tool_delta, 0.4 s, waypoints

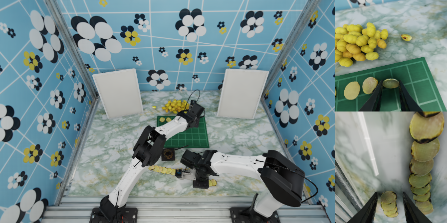R 140 869 261, -1 100 1, 11 -1 99, 50. L 129 857 621, 14 76 63, 97 1 -23, 31. Camera 882, -1 78 62, 100 1 0

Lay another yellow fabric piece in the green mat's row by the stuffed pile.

R492496503501497499501 L503501498500501500489
